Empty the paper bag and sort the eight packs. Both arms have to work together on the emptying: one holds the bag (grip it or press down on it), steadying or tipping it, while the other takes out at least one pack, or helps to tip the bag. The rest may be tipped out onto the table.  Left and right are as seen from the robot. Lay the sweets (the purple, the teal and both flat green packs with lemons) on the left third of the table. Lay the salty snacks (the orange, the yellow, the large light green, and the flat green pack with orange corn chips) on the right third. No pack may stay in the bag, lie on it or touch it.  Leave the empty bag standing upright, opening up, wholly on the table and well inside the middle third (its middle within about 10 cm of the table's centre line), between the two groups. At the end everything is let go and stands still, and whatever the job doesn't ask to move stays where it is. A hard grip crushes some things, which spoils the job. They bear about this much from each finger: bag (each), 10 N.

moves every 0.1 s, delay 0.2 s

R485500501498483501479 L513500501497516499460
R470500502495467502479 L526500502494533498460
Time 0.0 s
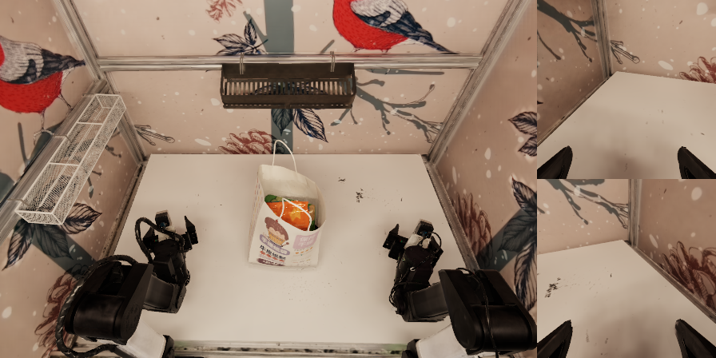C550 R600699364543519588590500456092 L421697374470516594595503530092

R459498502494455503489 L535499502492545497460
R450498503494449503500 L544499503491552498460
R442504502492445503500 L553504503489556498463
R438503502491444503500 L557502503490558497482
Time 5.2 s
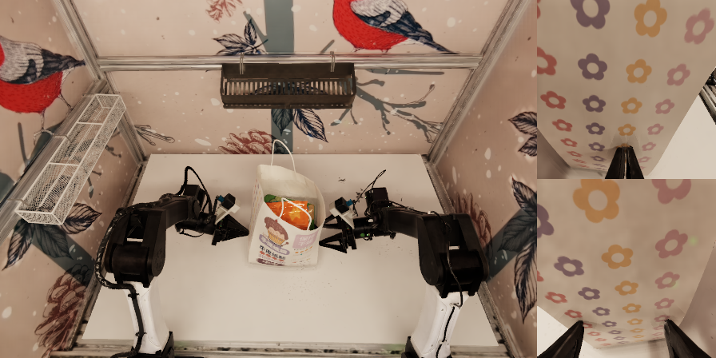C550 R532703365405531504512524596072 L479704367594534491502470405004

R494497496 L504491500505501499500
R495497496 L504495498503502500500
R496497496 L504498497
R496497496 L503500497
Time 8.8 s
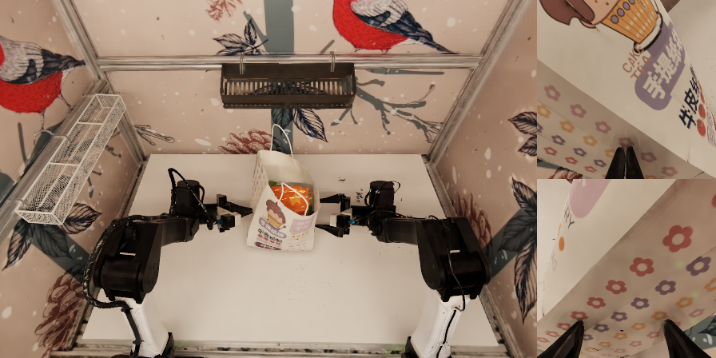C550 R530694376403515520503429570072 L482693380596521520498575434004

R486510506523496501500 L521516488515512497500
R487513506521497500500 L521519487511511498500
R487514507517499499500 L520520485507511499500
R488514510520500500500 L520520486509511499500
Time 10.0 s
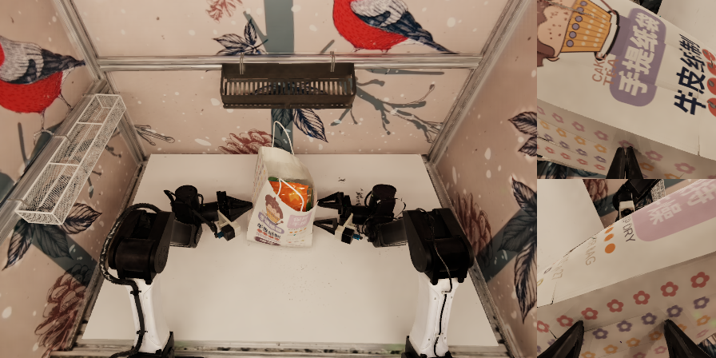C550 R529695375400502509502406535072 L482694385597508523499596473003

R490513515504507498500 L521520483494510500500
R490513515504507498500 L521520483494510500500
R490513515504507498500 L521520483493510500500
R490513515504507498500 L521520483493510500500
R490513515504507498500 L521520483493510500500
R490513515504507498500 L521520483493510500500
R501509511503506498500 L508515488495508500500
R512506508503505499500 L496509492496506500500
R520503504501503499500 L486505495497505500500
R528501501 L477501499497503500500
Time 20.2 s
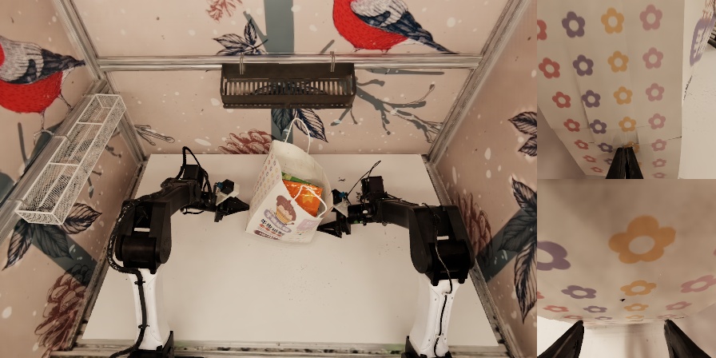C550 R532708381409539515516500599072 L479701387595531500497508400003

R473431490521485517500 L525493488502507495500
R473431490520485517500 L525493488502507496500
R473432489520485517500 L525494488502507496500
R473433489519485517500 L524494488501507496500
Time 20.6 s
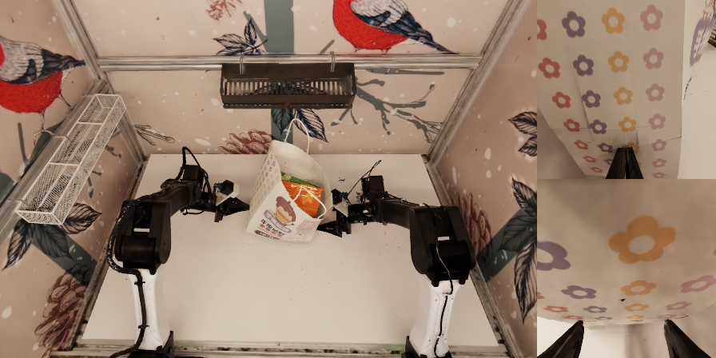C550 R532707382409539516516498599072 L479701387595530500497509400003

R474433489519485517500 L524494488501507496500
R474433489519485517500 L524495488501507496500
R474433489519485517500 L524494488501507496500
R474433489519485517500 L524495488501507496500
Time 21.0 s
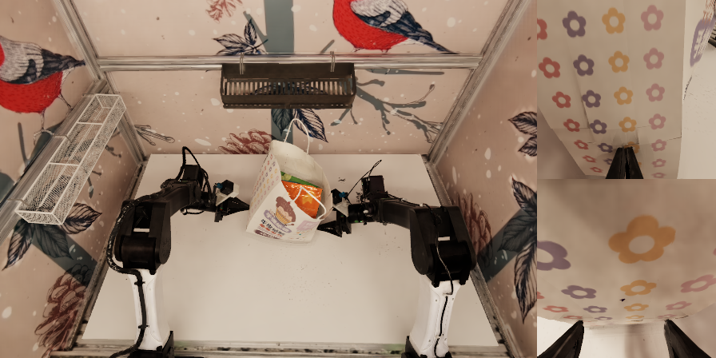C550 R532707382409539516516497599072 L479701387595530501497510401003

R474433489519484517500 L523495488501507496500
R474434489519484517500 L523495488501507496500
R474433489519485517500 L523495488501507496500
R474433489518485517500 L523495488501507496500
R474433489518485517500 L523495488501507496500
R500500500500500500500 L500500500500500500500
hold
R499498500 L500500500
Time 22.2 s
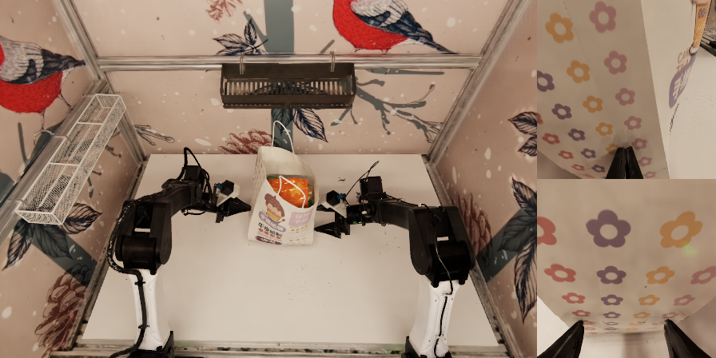C550 R531708381410540515515497599072 L480699386596528498496508400003

R502494502 L496505505502498503500
R502494502 L496505505502498503500
R502494502 L496505505501498503500
R502494502 L496505504501498503500
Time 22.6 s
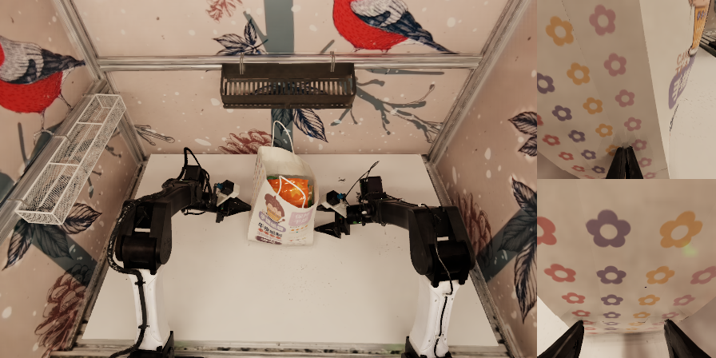C550 R531708381410540515515497599072 L480699386596527498495509400003

R502494502 L496505503500498503500
R502494502 L496505503500498503500
R502495502 L496505502499499503500
R502496502 L497504501
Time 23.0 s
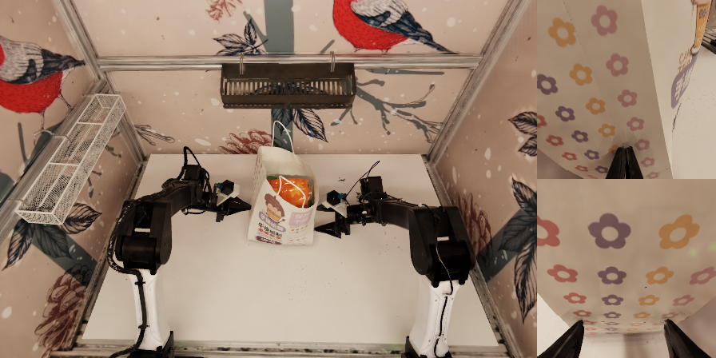C550 R531708381409539515515497599072 L480699387596528499496511401003

R501497502 L498503500
R501498502
R501498502
R501498502
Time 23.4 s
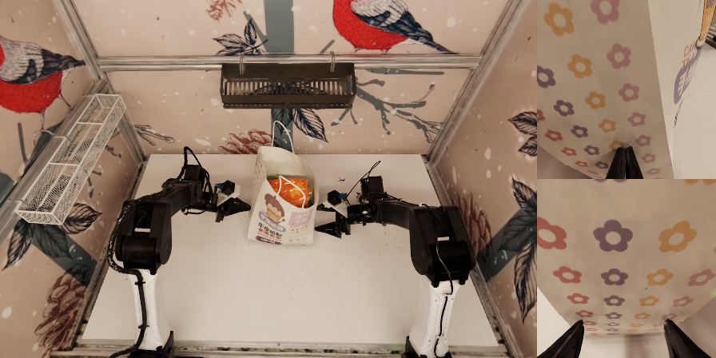C550 R531707381409538514514497599072 L480700387595530499496510401003

R500498502
R500498502 L500502499
L500502499
L500502499
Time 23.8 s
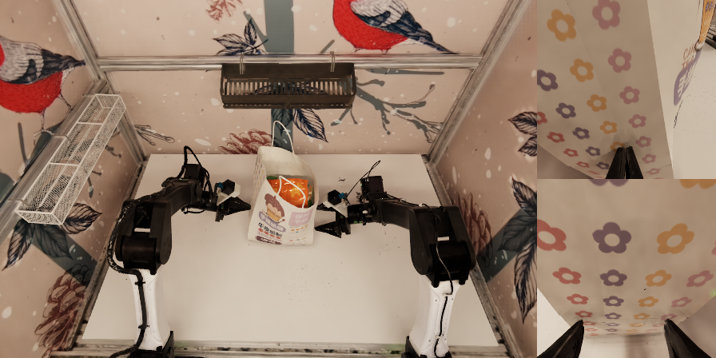C550 R531707381409538514514497599072 L480700387595531499496510401003

L501502500
L501502500
L500502500
R506504499493500502500 L494503500496499500500
R512507499487500505500 L488504500492498500500
R512511498480500508500 L484511500488498501500
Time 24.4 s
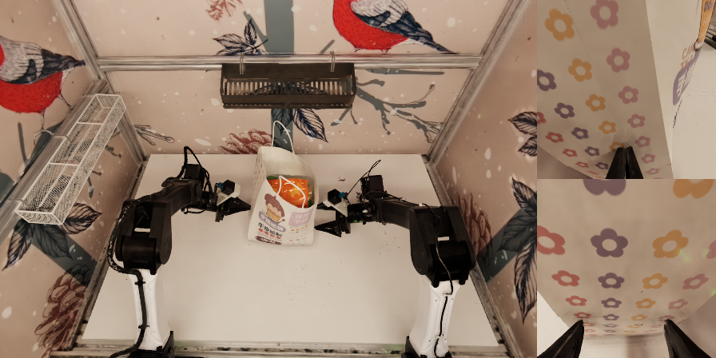C550 R531706381409538515514496599072 L480700387595531499496510401003

R512520495473500510500 L480519500484497502500
R506522490477500508500 L483531498480497503500
R501517489483499505500 L488540496478497503500
R500509490489499503500 L491541495479497504500
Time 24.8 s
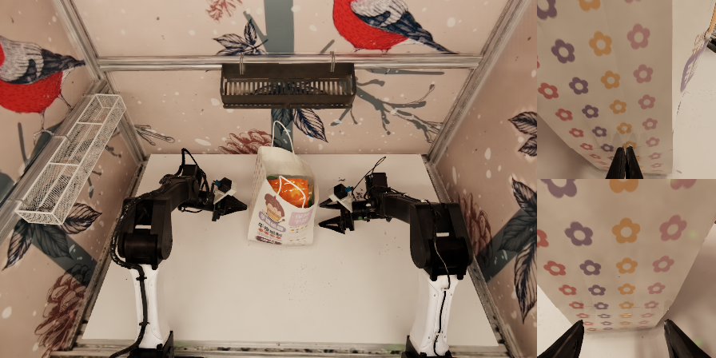C550 R535707383406533511515509599072 L476703389595532498498501400003

R500508493491500502500 L492539497480497505500
R500509495493500501500 L493524498486497504500
R500510496494500501500 L493512499491498503500
R501510496494500501500 L494504498495498502500
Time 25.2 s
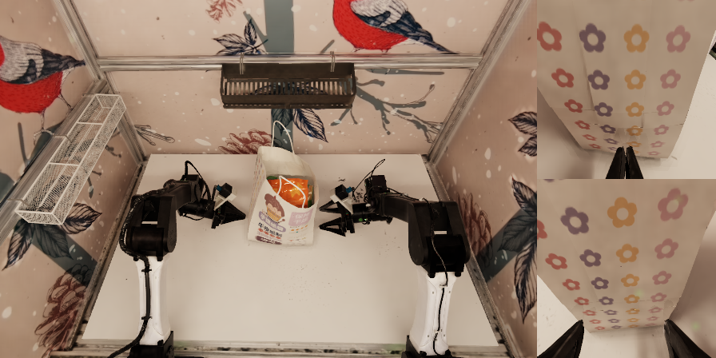C550 R535708382405531508514516598072 L475715388594533493499482402003

R501508497495500501500 L495502499496499502500
R501503498 L495503499496499502500
L495503499496499502500
R501499501 L496504498497499502500
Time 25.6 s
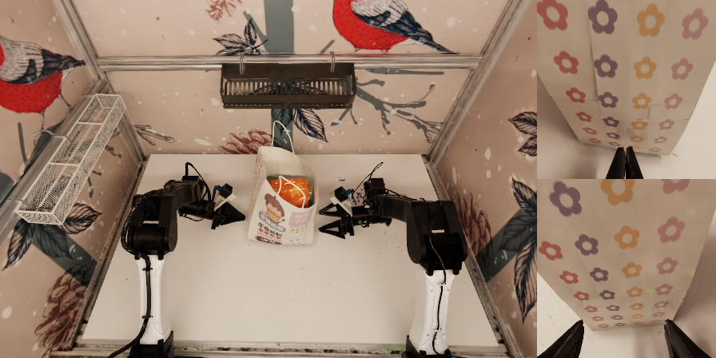C550 R535710381405530506513521597072 L474716388594534493500479402003

L497504498
L499503498
L500502498
L500502498
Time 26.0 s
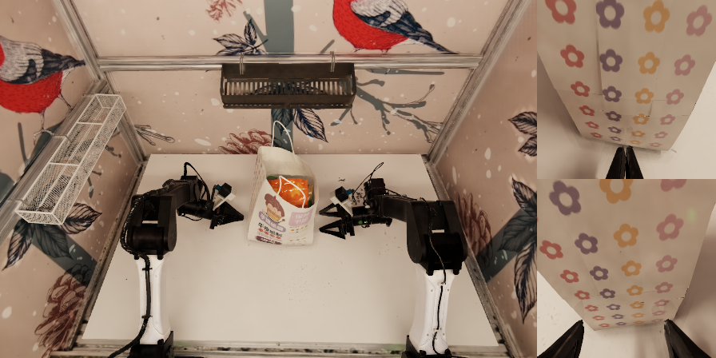C550 R535710381405530506513522597072 L473717388593535493501477403003

L500501498
hold
hold
hold
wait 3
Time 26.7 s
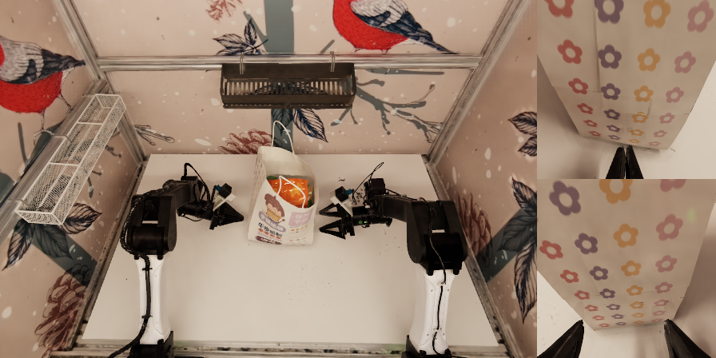C550 R535710381405530506513522597072 L473717388593536493501477403003

hold
R496498501500500499500 L505495499500500499500
R492496501 L509491499500500498500
R488494501501500498500 L513487498501501497500
R487493501501500497500 L517480500503501496500
R488494500502500497500 L515478502505501496500
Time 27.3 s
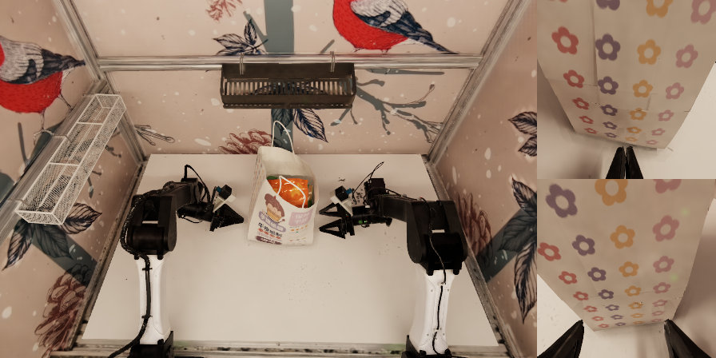C550 R535710381405530506514523596072 L473718387593536492502473404003

R492494500502500497500 L512476503506501496500
R497495501503501497500 L508474506507501496500
R499495501503501497500 L506475506507501496500
R499495501503501496500 L506475506507501496500
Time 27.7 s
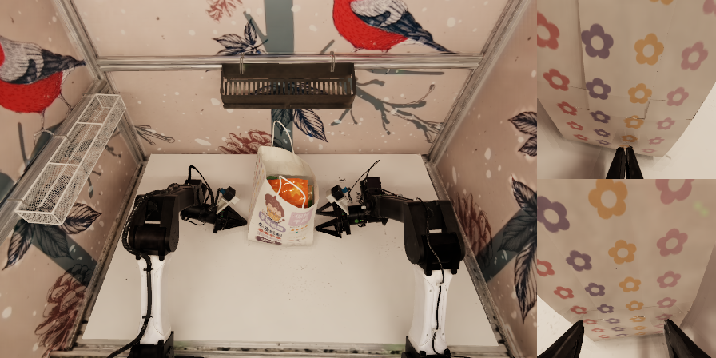C550 R532710381405529505513525596072 L476719385593536491502470404003

R499496500503500496500 L506475506507501496500
R499496500503500497500 L505477506506501497500
R499497499502500498500 L503482506505501497500
R499499498 L502491504503500498500
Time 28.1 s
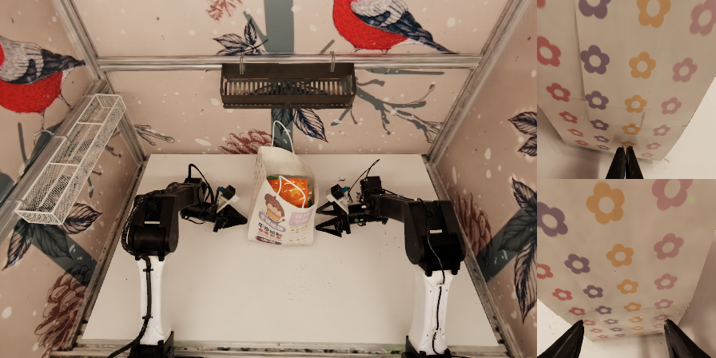C550 R532709382405531506514523596072 L476716386593535491501473404003

R500501498 L501498500
R500503498 L501502498
R500503498 L501503498
R500502498 L500504497
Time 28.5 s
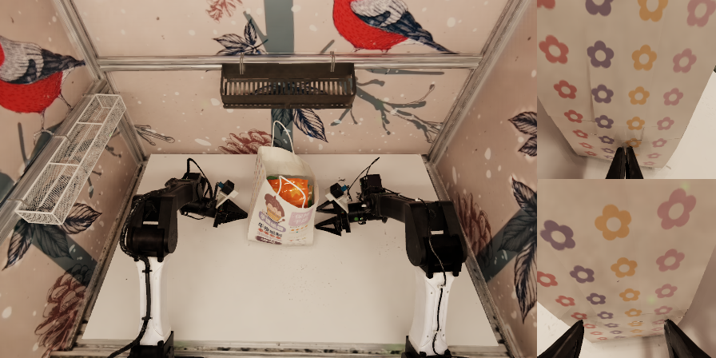C550 R532708382406532507514521597072 L476712388594532493501477403003

R500502498 L500503498
L500503499
L500501500
hold
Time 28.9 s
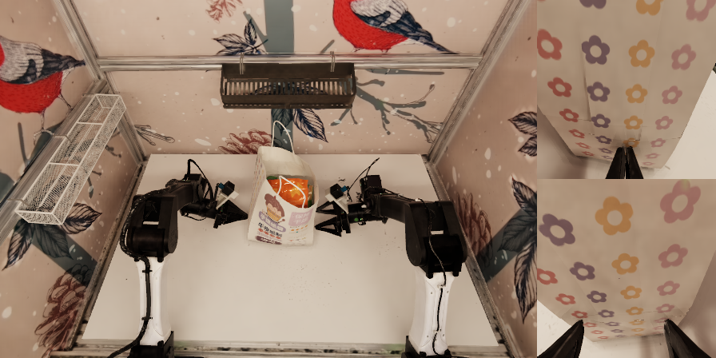C550 R532708382406532507514522597072 L477713387594532492500476403003

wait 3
R495499498 L505499498500502500500
R489498496501501502500 L511499496500503499500
R485496495501500503500 L516497494500504498500
R481492496502498503500 L521496493500505497500
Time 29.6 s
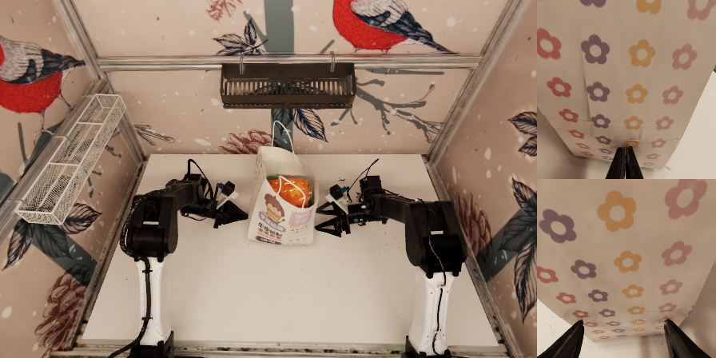C550 R532709381406532507514522596072 L477713387594532492500476403003

R478488498503496504500 L524495492500505497500
R475487497504495505500 L527493491500506496500
R475480497504494505500 L527487491500506496500
R475474497505493506500 L527481491501506495500
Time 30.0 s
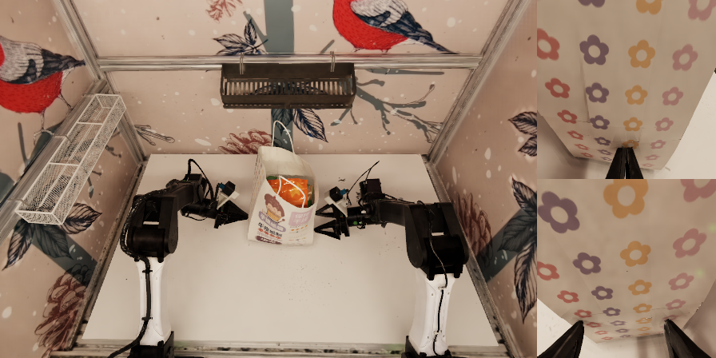C550 R531710380406532508516523596072 L477713387594532493501476403003

R475466498508493506500 L527474492503506495500
R475458498510492507500 L528466492505506494500
R476454499513492507500 L528464492508507493500
R476452499516491508500 L529465491510507493500
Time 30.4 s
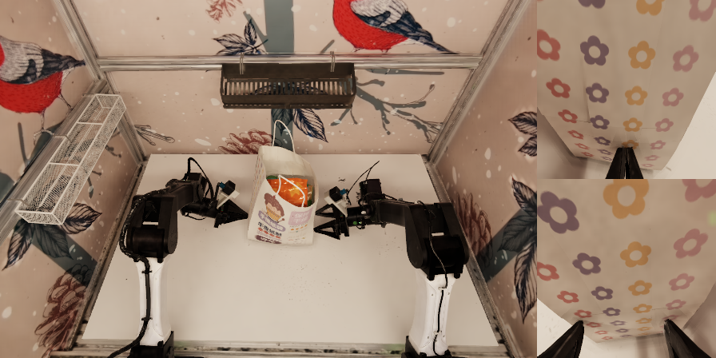C550 R531709380406532509517524596072 L477712387594534494502477403003

R476453501522490508500 L529470491514508493500
R477455501526490508500 L530474490518508493500
R477456502531489508500 L530475492522509493500
R478456502535489509500 L531475493526509493500
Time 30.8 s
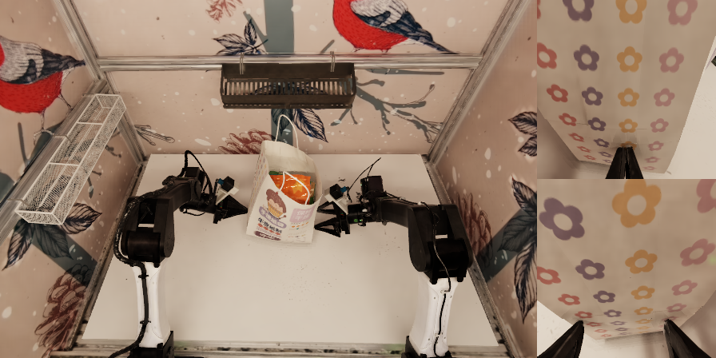C550 R531706381406533511517518597072 L477706388594534497502487401003

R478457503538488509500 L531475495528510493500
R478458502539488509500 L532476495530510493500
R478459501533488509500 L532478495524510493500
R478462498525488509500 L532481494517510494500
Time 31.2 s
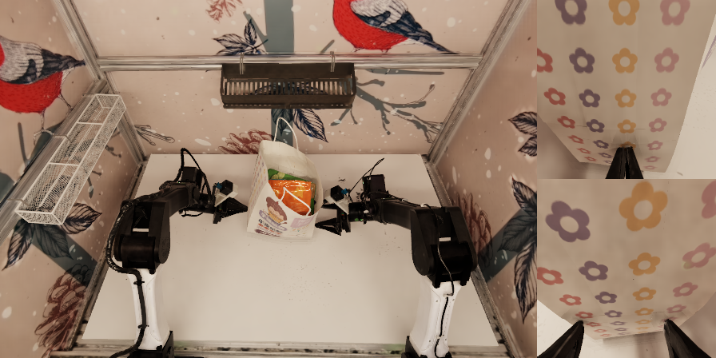C550 R531703382407532515515498599072 L477703388594533503501506400003

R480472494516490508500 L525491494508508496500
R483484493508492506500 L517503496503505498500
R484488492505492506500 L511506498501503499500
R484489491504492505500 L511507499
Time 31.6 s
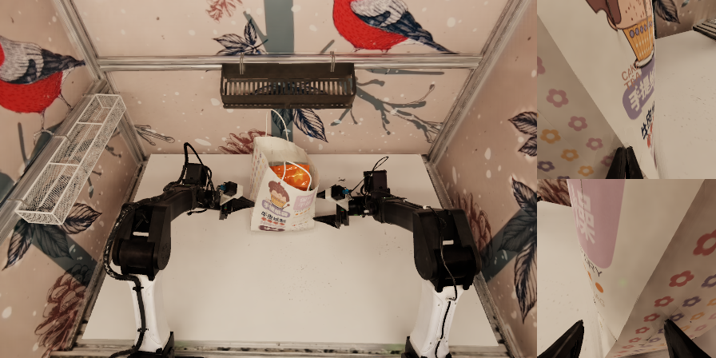C550 R530696384405527518512477597072 L483696387596527502496523403003

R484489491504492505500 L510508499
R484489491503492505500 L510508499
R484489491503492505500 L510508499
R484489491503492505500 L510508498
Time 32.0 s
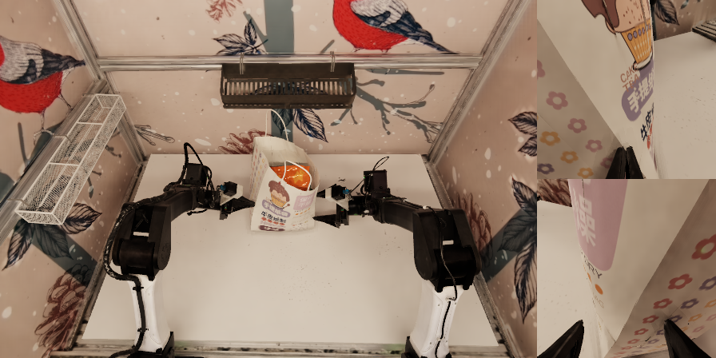C550 R530696384405526518512476596072 L483696387596526502495523403003

R484489491503492505500 L510508498
R484489491503492505500 L510508498
R496495495503492505500 L501505499
R507501500503492505500 L491502499
R515506504495492504500 L480506502494501501500
R521512509486494502500 L471511507488498501500
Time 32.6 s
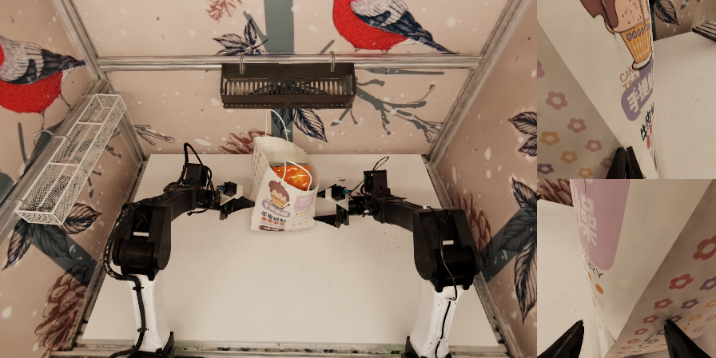C550 R530696383405526517510474596072 L483696386596526501495524403003

R518522514477496500500 L470528512479495502500
R514531515472497498500 L474546512472493502500
R506539514468497498500 L487556511469494503500
R501542513467498497500 L496559513469494503500
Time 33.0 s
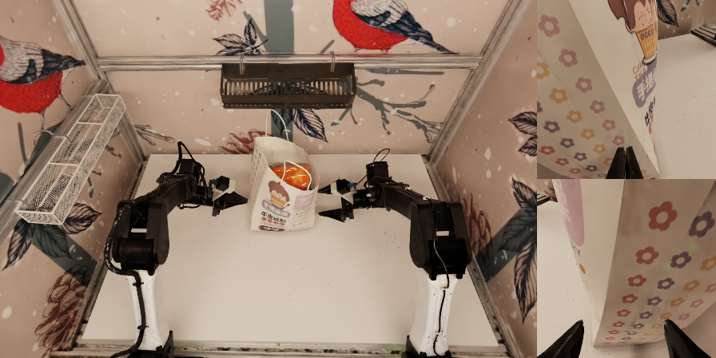C550 R534698389404528511505481598072 L477696389596528501496516401003

R501539512469499497500 L498554515471493504500
R501535511471499496500 L499551515474493505500
R502525504478500497500 L498539512482495505500
R503517496483500498500 L498528510489497505500
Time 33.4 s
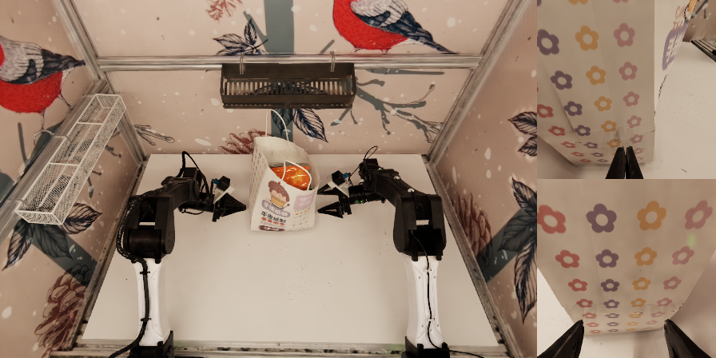C550 R535708398405531501503505600072 L476709392596529498502487401003

R503512490488501498500 L497521507494498504500
R503509495492501499500 L497518505496498504500
R503510497494501499500 L497519503497499504500
R503509498495501499500 L498520503497499504500
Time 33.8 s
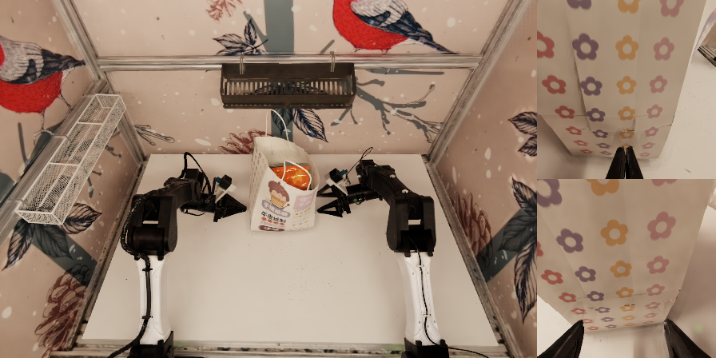C550 R535711399405531497503517599072 L475712394595530498505478403003

R502509498495500499500 L498518502498499503500
R501508499496500499500 L498513502
R501507500 L499505502
R501503500
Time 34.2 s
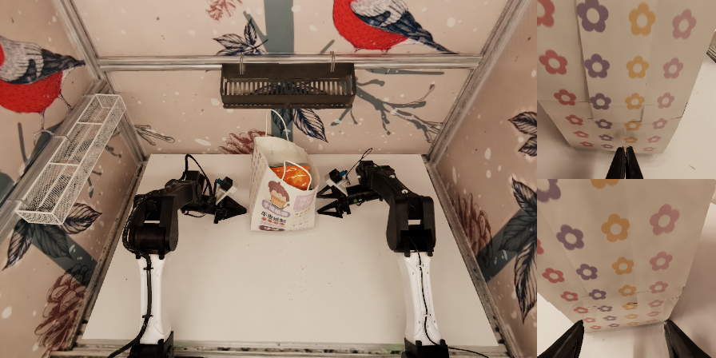C550 R535712398405532496503520598072 L475716394595532498506475403003

R501499501
R500498502
R500498502
R500498502
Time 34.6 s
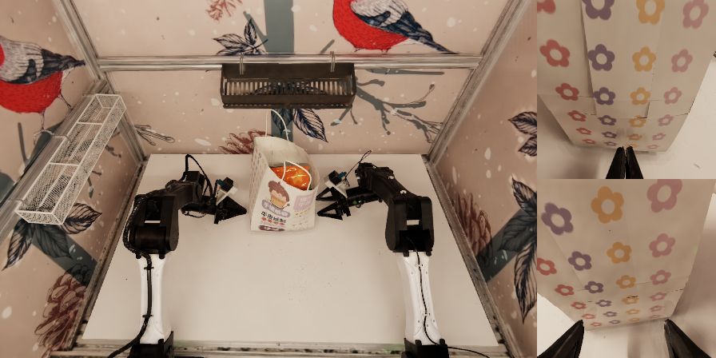C550 R535714398405532495503522597072 L475717395594533498507476403003

hold
hold
hold
hold
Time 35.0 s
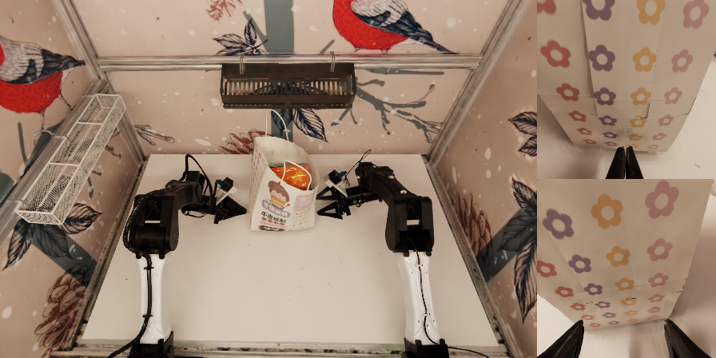C550 R535713398405532496503521598072 L475717395594533499507476403003

R498497499500500502500 L502497498499500499500
R495495498 L505495498499500498500
R492493497500500504500 L507492497499500497500
R490491496500499505500 L509490496500501496500
R493489497500500505500 L508488497500501496500
R493486499501500505500 L505486499502501496500
R493486498501500505500 L503486499502500496500
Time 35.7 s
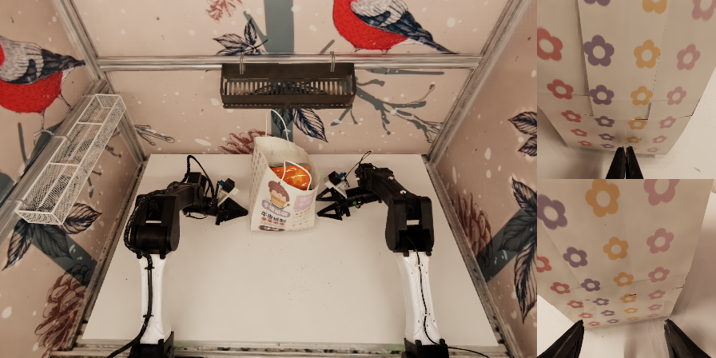C550 R535715398405532496503522597071 L476718394594533498507474404003

R494485498501500505500 L502486499502500496500
R494484497501499505500 L502485499502500496500
R494483498501499505500 L502483500503501496500
R494483498501499504500 L502483500503501497500
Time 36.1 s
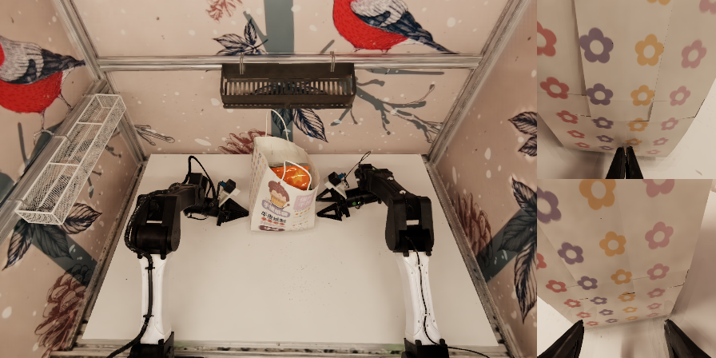C550 R534715398405532496503522597071 L477719394595533498507473404003

R496485499501500503500 L501486500502501498500
R498488500 L501490500
R500492500 L500496499
R501499501 L500499500
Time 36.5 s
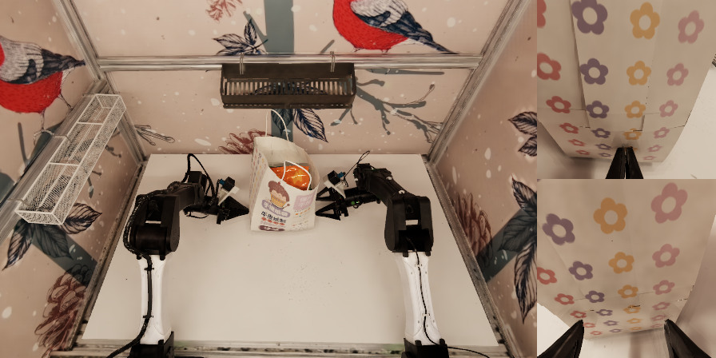C550 R533712397404529495502522598071 L477715394595530498506474404003

R501504501
R501506500
R501505500 L500499502
R501505500 L500500502
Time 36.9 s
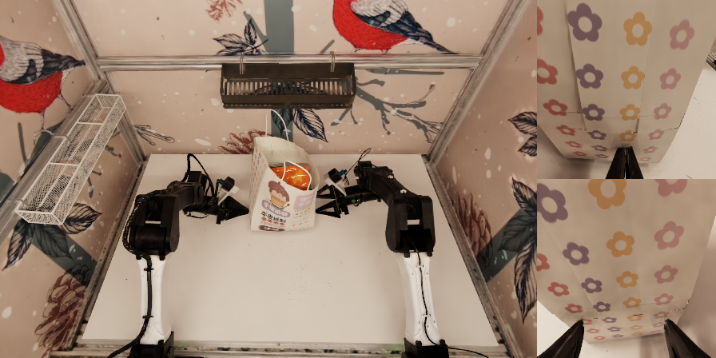C550 R533710398404528496502521598071 L477715394596530498506473404003

R501504500
R501503500
R501503500
R501503500
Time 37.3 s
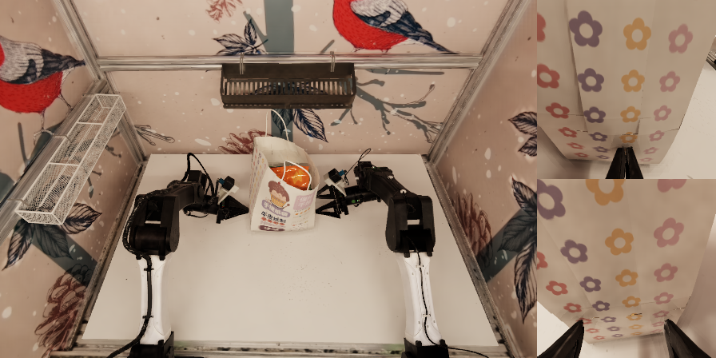C550 R533710398404528496502521598071 L477714394596530498506474404003

R501504500
R500503500
R500503500
R500503500
R500503500
R500503500
R493503497500498500500 L507500499501501500500
R485503494500496500500 L515499497501503499500
R483503494500496500500 L517499497
R477502492500496501500 L522498495500504498500
R471501491500495501500 L527496493500505498500
R467500489500494502500 L531495491501506497500
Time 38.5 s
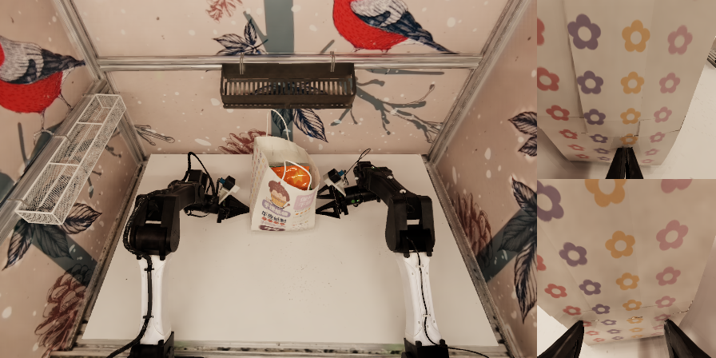C550 R532710398404528496502521598071 L478714395596530498506475403003

R465498487501493502500 L534495489501507496500
R462497485502492503500 L537493487501508496500
R461496484502491503500 L539492485501509495500
R459495482502490504500 L541491483502510495500
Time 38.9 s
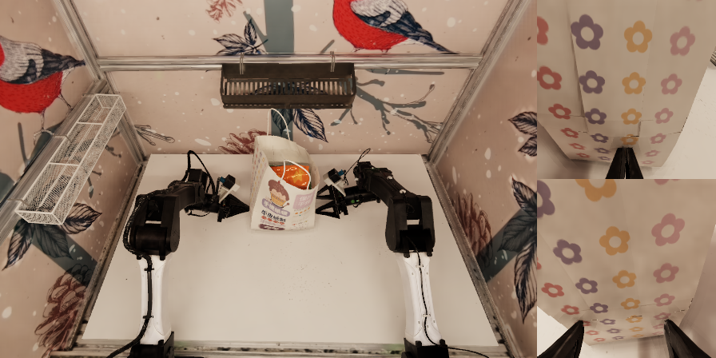C550 R532711398404527496503524597071 L478714396596530499507475403003

R458494481502490504500 L543490482502511494500
R458494481502490504500 L543490482502511494500
R458494482502490504500 L542490482502511494500
R458494481502490504500 L542490482502511494500
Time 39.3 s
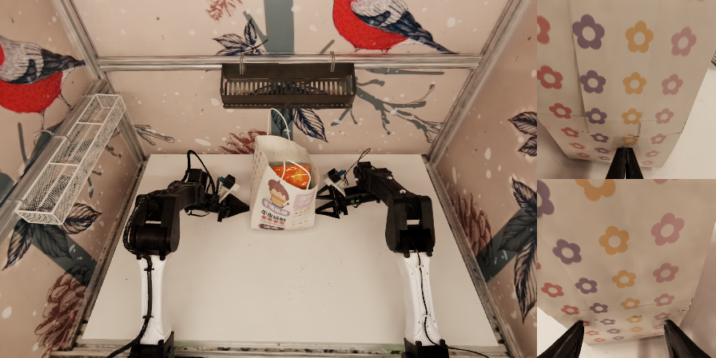C550 R532711398404527497503524597071 L478715396596530500507475403003

R458494481502490504500 L542490482502511494500
R459494481502490504500 L542490482502511494500
R459494481502490504500 L541490482502511494500
R459494481502490504500 L541490482502511494500
R459494481502490504500 L541490482502511494500
R458494481502490504500 L541490482502511494500
R458494481502490504500 L541490482502511494500
R459494481502490504500 L541490482502511494500
R459494481502490504500 L541490482502511494500
R459494481502490504500 L541490482502511494500
R459494481502490504500 L541490482502511494500
R458489481503490505500 L541485482503511493500
R458485481503490506500 L541481482503511492500
R459479480504491507500 L541475481504512491500
R459473478505491508500 L540469480506512491500
R459470476507491508500 L540466478507513491500
R459466476509491508500 L540463476509513491500
R459464475513491508500 L541461476512513491500
R459461475516490509500 L541460476515513490500
